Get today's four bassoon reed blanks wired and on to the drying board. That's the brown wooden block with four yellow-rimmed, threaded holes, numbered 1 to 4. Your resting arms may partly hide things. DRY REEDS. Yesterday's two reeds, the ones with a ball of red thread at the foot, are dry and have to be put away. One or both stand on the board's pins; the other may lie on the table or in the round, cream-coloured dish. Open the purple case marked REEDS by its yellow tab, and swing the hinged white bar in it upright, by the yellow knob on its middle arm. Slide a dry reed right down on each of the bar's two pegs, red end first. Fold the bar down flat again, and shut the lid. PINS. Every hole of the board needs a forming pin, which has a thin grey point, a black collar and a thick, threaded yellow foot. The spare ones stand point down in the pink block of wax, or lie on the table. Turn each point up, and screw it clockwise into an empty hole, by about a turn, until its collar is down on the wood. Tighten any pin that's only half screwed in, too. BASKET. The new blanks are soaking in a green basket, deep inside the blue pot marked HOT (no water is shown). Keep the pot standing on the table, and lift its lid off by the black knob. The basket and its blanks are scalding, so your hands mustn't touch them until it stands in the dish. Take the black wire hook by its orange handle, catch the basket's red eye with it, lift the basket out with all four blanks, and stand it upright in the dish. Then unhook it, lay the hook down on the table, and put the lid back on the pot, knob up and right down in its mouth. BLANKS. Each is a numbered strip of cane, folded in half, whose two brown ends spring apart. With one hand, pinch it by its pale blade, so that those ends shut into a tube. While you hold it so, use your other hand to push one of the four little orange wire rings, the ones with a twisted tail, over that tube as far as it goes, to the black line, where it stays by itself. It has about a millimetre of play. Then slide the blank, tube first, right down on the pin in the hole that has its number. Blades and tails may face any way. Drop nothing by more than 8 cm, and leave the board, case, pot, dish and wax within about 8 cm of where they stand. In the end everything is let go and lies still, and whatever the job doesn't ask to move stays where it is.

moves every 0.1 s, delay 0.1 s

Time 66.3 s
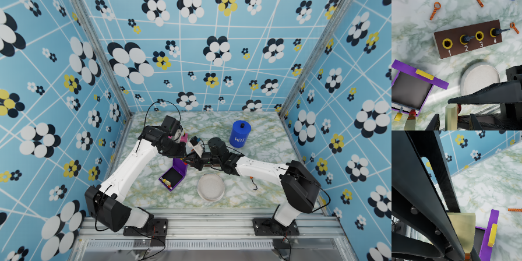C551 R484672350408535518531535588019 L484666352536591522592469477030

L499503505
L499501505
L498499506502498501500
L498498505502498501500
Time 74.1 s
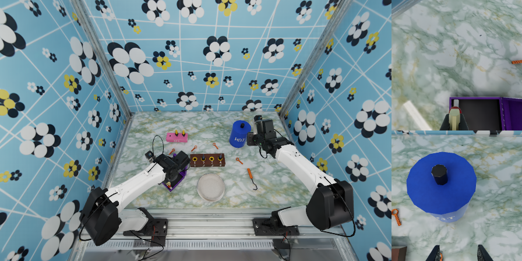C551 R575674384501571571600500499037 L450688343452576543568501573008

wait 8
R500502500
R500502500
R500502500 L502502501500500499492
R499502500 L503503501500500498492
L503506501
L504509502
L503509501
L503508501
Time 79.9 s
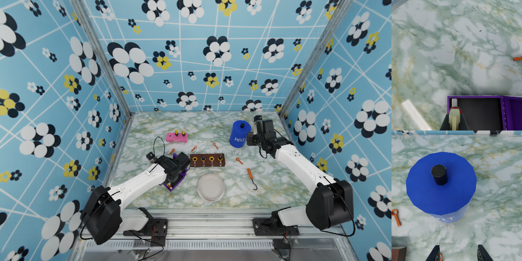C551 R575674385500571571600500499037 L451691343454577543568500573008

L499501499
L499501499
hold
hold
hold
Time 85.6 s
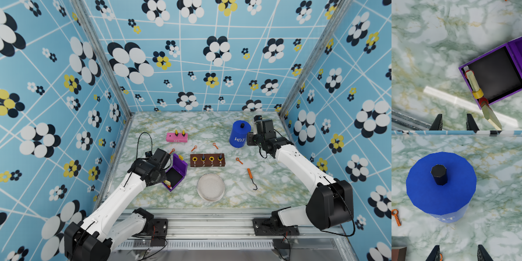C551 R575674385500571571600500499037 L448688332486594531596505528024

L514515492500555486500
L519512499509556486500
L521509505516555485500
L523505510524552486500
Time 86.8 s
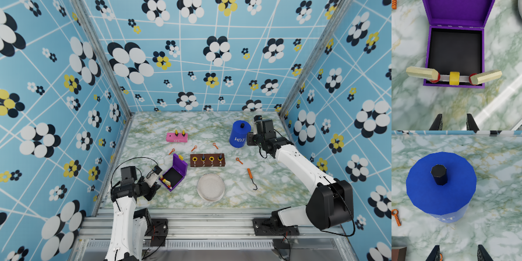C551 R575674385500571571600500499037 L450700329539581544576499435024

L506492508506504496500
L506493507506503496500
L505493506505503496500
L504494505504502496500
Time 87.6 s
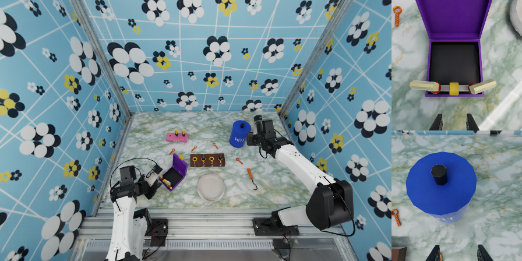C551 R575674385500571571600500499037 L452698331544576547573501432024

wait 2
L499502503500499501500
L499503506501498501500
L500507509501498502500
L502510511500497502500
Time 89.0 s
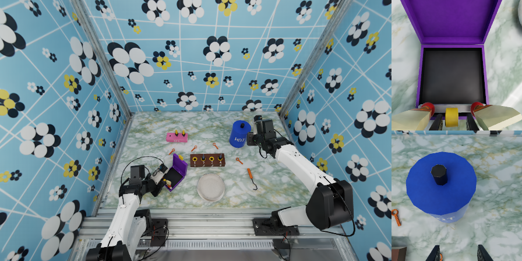C551 R575674385500571571600500499037 L457706336545576546572499431024

L498504503500498503500
L497503502500498502500
L497503501
L497502501
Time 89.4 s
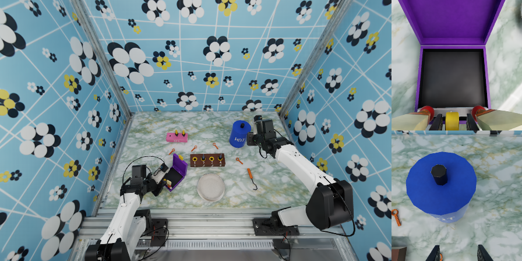C551 R575674385500571571600500499037 L457707337545576546573499431024

L498502501
L497502501
L497502501500499502485
L498502501500499502485
L499501500500499502491
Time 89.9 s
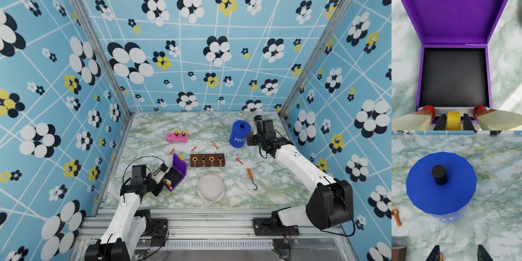C551 R575674385500571571600500499037 L457707337544577547573499432015

hold
hold
hold
L499501500500500500507
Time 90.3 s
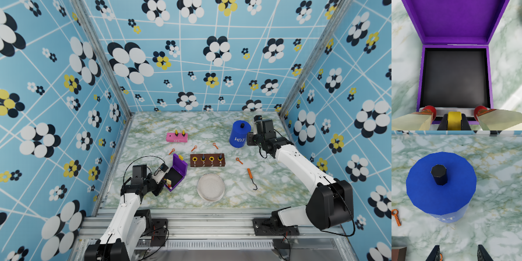C551 R575674385500571571600500499037 L457707337543577547574500432012

hold
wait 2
L500500502
L500500504500499501500
L503500509
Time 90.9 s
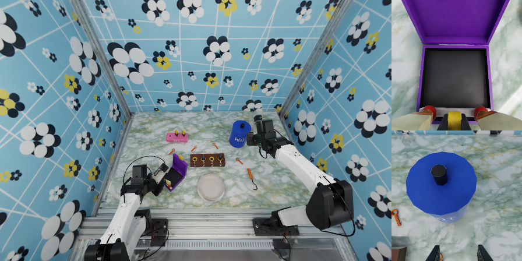C551 R575674385500571571600500499037 L457707337543577547574500432012

L505500513500498502500
L508502517500498503500
L509503518499498503500
L509507518499498503500
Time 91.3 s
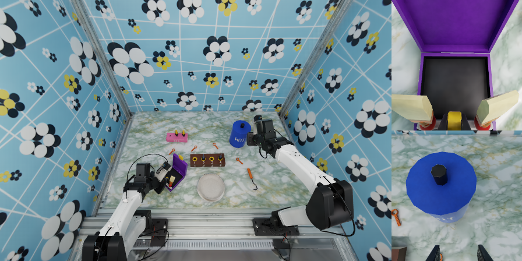C551 R575674385500571571600500499037 L460708340543577547573500432012

L508509517499498503500
L507511514499498503500
L506512512499499503500
L503513507498499503500
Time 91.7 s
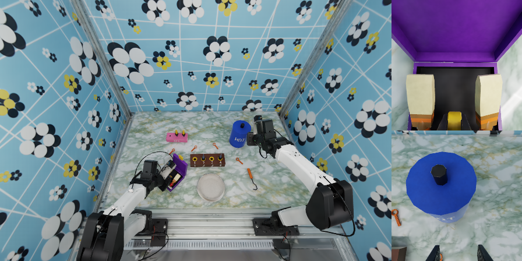C551 R575674385500571571600500499037 L463713344540580544573500432012

L502512504498499502500
L501508502498499501500
L501506500
L501504499
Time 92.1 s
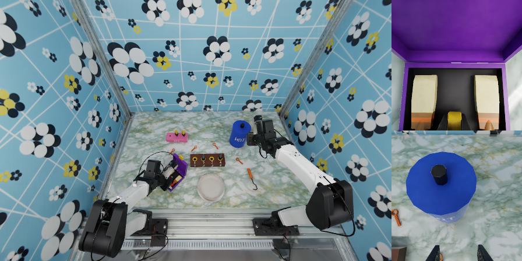C551 R575674385500571571600500499037 L464717345539582542573500432012

L500504498
L500504498
L500504498
L500504498
L500504498
L500504498
L500504498
L500504497497501500514
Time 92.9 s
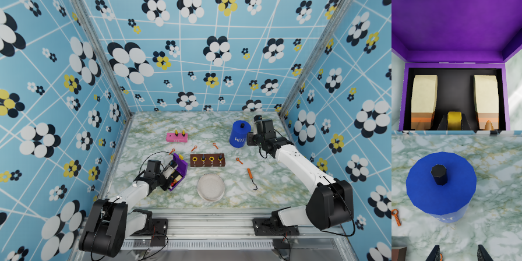C551 R575674385500571571600500499037 L464717345539582543574500432012

L500505496497501501511
L500503493496501500506
L499501490495501500500
L496495484494501501500
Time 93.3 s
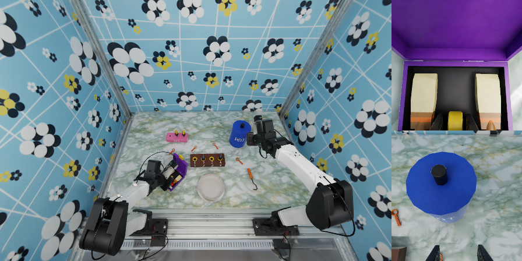C551 R575674385500571571600500499037 L464717345538583542574500433023

L493490479493502501500
L493476484494502501500
L494464492495502500500
L502447509497502500500
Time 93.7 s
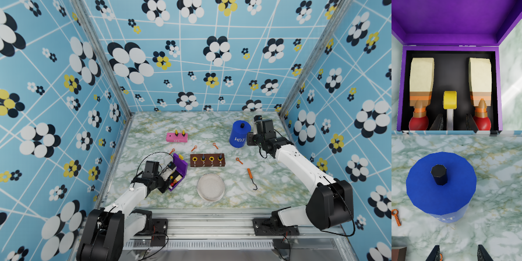C551 R575674385500571571600500499037 L461714341536585539574499433023

L509437520
L517433528498503500500
L520436529496502502500
L523445526493500504486
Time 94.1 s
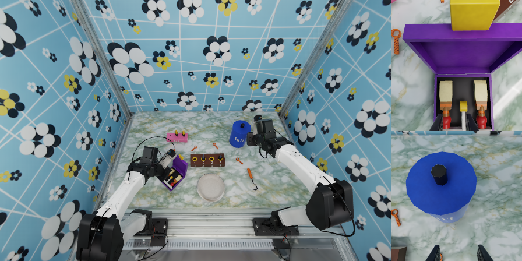C551 R575674385500571571600500499037 L464694350536584540572501431023

L524452525491498505486
L525468521487497509492
L526481519483495512500
L524498513481495515500
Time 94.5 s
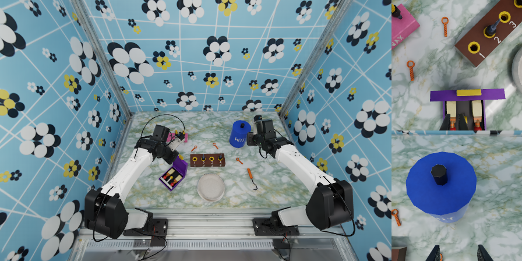C551 R575674385500571571600500499037 L474679361531589533571501430008

L521508508481495516500
L515511503485496513500
L511508501489497509500
L504501499494497505500
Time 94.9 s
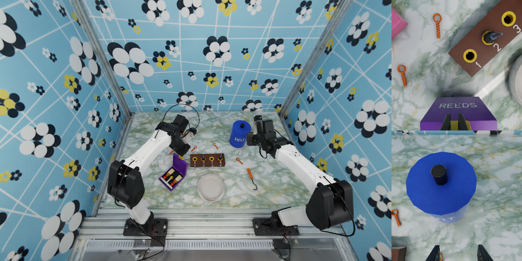C551 R575674385500571571600500499037 L483683367517597518572500430008

L501496498497498502500
L500493498
L501493499
L502493500
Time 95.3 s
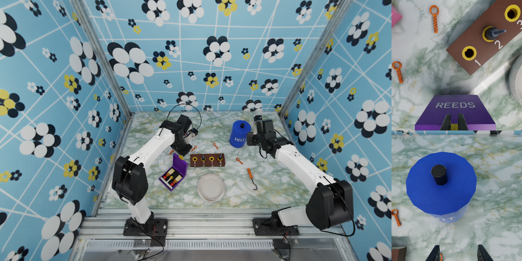C551 R575674385500571571600500499037 L484684366514598515573500431008

L502493501
L502495500
L501498499
hold
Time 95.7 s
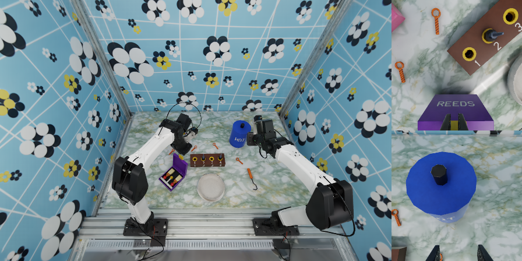C551 R575674385500571571600500499037 L484682366514598515573500432008

hold
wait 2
L502502503501500499500
L503504505502499499500
L504508506503500498500
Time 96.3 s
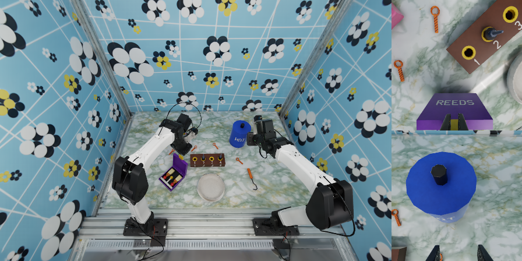C551 R575674385500571571600500499037 L484683366514598515573500432008

L504512506503500498500
L498515498503500498500
L493514492503500498500
L485507483504500496500
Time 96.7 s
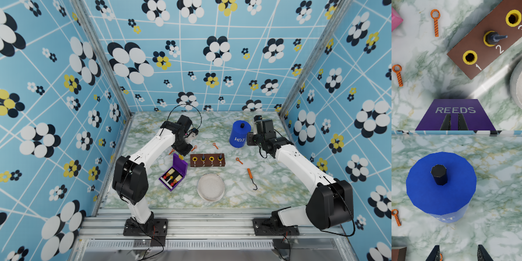C551 R575674385500571571600500499037 L484687366514598515573500432008

L480495479507501494500
L475491473508501494500
L472494470506502494500
L473500471506502494500
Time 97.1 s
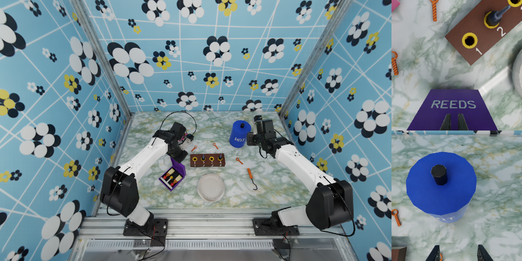C551 R575674385500571571600500499037 L478687359518596520574501433008

L474504472505503494500
L476509473506503494500
L477512474506503494500
L480517476507504494500
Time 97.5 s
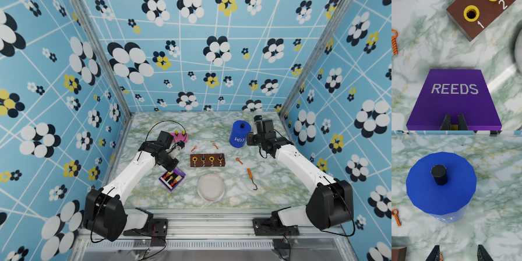C551 R575674385500571571600500499037 L469688350522594525574500433008

L481520478507504494500
L484524482508504494500
L486527484508504494500
L489528488508504494500
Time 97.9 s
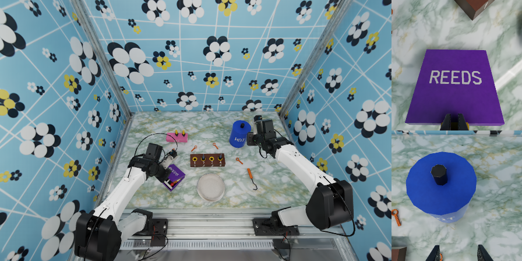C551 R575674385500571571600500499037 L461695342526592530574500433008

L491528490508503494500
L494526494508503494500
L497523496507503495500
L499519499506503496500
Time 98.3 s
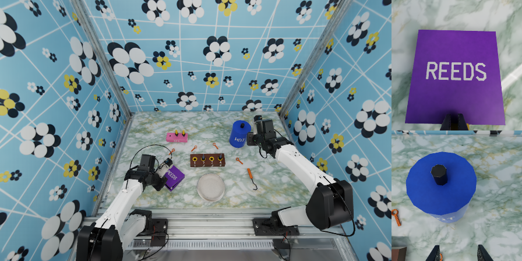C551 R575674385500571571600500499037 L457706337530589533575500434008

L500516499506503496500
L501512500505502497500
L501510499504502497500
L502507499503502497500
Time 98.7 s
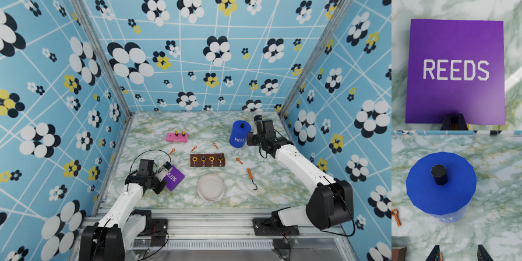C551 R575674385500571571600500499037 L456710336531589534575500433008

L501507498503502497500
L501505498502502498500
L502505498502502498500
L501505497
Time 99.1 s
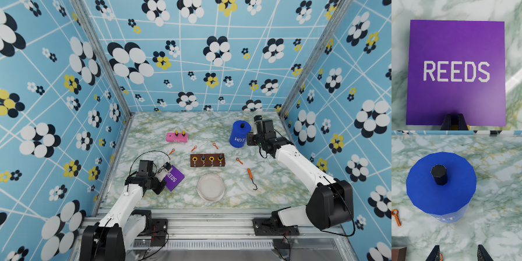C551 R575674385500571571600500499037 L456711336532588535574500433008

L501505497
L501505497
L501505497
L501505496
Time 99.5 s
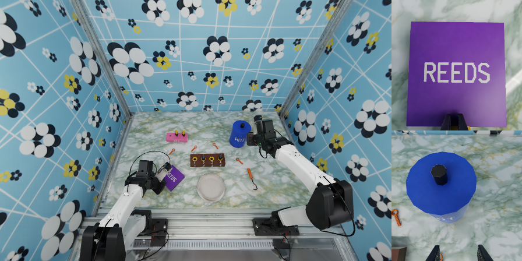C551 R575674385500571571600500499037 L456711337533587537574500433008

L501505496
L500504496
L500504495
L500503496
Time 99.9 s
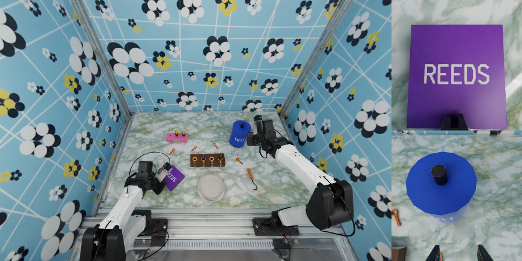C551 R575674385500571571600500499037 L456711337534586538573501432008

L500504496
L500504496
L500503496
L500503496
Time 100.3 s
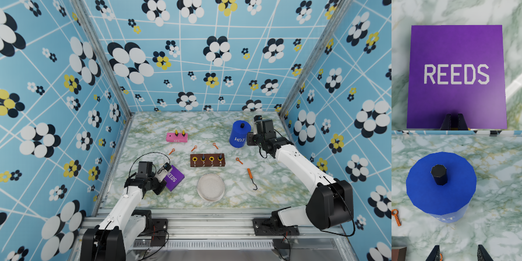C551 R575674385500571571600500499037 L456711337534586539573502432008

L499501492496500500500
L498500488495501500500
L496491488495500500500
L493483489495499501500
L492469505496497501500
L492456526500496501500
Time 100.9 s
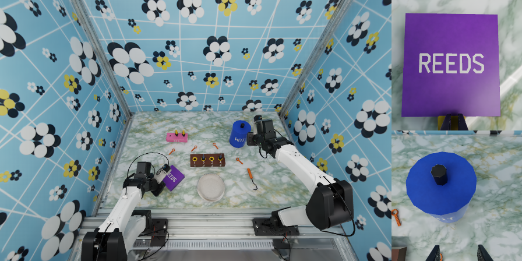C551 R575674385500571571600500499037 L455710334534588534574498432008

L495447556504494501500
L497449572505492502500
L501456582504491502524
L504460588505490501524
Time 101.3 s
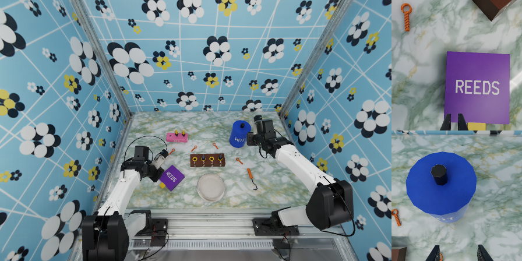C551 R575674385500571571600500499037 L454697349532588535577498436013

L508465592507490501513
L511471595507490501500
L515481595507490500500
L518487595507490500500
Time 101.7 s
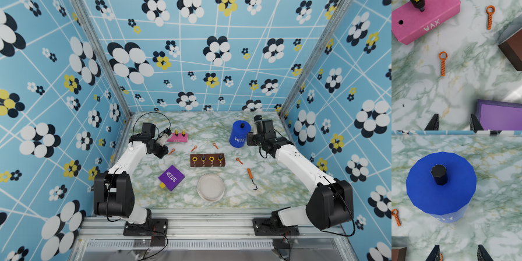C551 R575674385500571571600500499037 L457690377528588537581499441031

L519493586507490500500
L520496577507491499500
L516496558507493499500
L513494545506495499500
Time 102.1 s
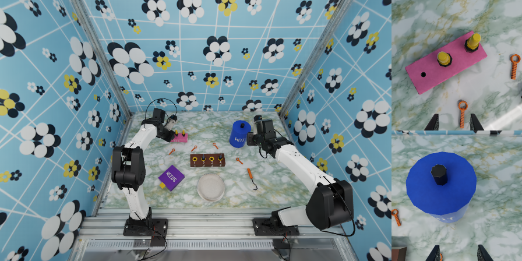C551 R575674385500571571600500499037 L463693401526588541584500446031

L508490528506496500500
L506487520506497500500
L504488513505498500500
L503488512505498500500
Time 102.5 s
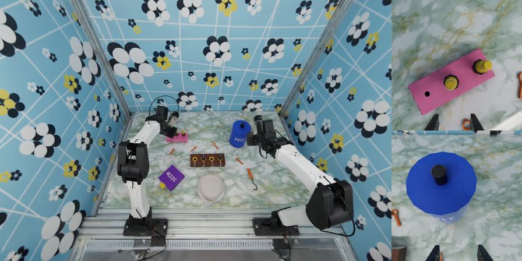C551 R575674385500571571600500499037 L465694407526587542585500448031

L503487513505498500500
L503488512505498500500
L503489511504498500500
L502495507
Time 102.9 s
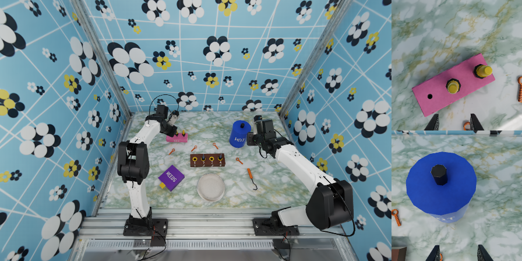C551 R575674385500571571600500499037 L465692409525586544586501449031

L501499504
L500501502
hold
hold
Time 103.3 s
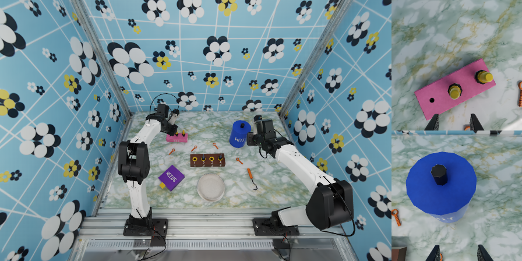C551 R575674385500571571600500499037 L466692410525585546587502450031

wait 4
L501501500
L501503502
L502507504
L503511507
L504514509
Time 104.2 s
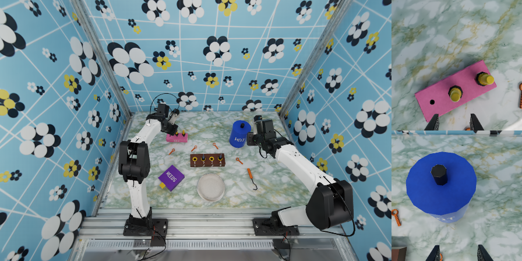C551 R575674385500571571600500499037 L466692411525585546587502450031

L505514510
L505513509
L504512509
L503511508
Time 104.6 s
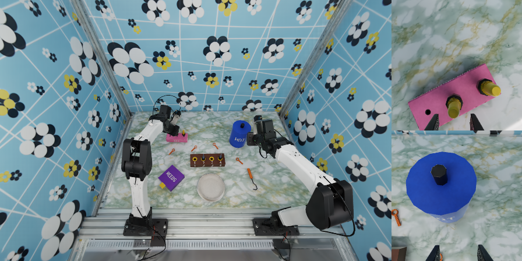C551 R575674385500571571600500499037 L468697413525586545586501449031

L502510508
L502507506
L501505504
L501502503
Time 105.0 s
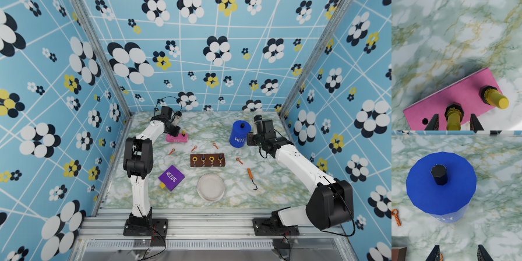C551 R575674385500571571600500499037 L468700415525586545586501450031

L500501502
L500502501
L500502500
L500502500
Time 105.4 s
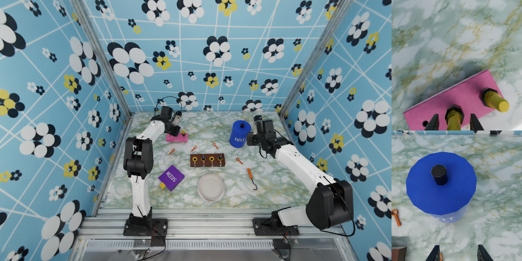C551 R575674385500571571600500499037 L469700415525585546586502450031

L500503500
L500503499499500501469
L500503499499501501469
L500502499499501501487
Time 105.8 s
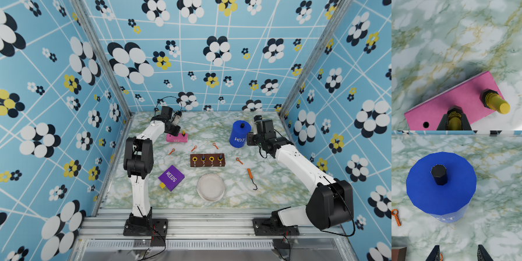C551 R575674385500571571600500499037 L469700416525585546586502450012

L499502499499501500489
L500502499499500500489
L500502499499500500489
L500502499
L500502499
L499502499
L499502499
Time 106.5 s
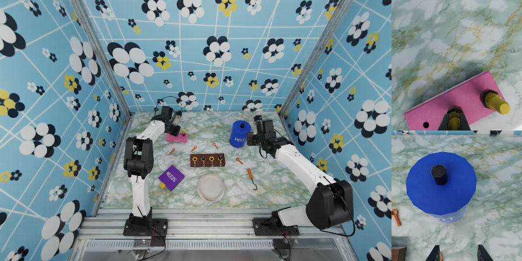C551 R575674385500571571600500499037 L469700416525585546586502450011

L500502499
L500502499
L499502499
L500502499
L500502499
L500502499
L499502499
L499502499
L500502499
L500502499
L500502499
L499502499
L499502499
L500502499
L500502499
L499502499
hold
L500502499
L500502499
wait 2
L500500497
L500499496498500501490
L499493495
L499486494497500501490
L499478495
L499470496
L500466500502500500490
L501464504505500499490
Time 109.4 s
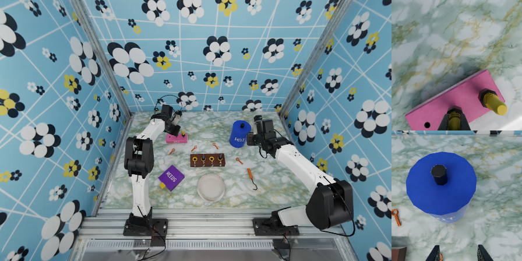C551 R575674385500571571600500499037 L468699414524588542586500450011

L501469504505500499490
L501470505506500499490
L501471505506500499490
L501472505506500499490
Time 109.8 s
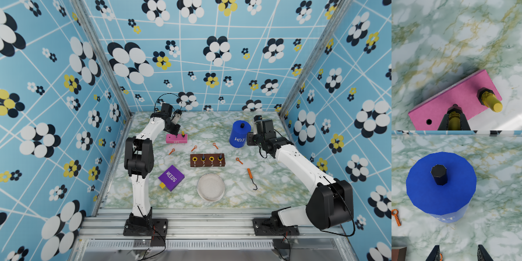C551 R575674385500571571600500499037 L468697414524588541586500450011

L501472505506500499490
L501472505506500499490
L501474505506500499490
L501477504506500499490
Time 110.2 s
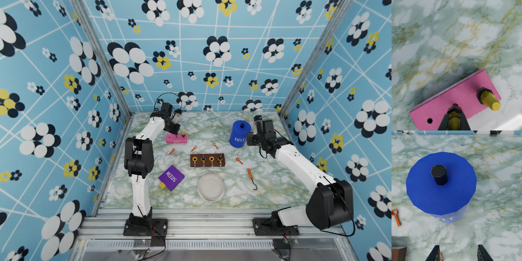C551 R575674385500571571600500499037 L468696415524588541586500450011

L500480504505500499490
L500485503504500499490
L501492503
hold
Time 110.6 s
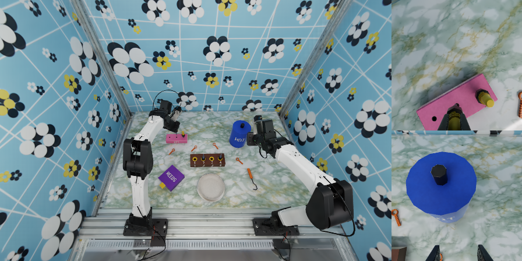C551 R575674385500571571600500499037 L469690415524586545586502450011

L501502501
L500503501
L500503501
L500503501
L501502501
L501503500
L500503500
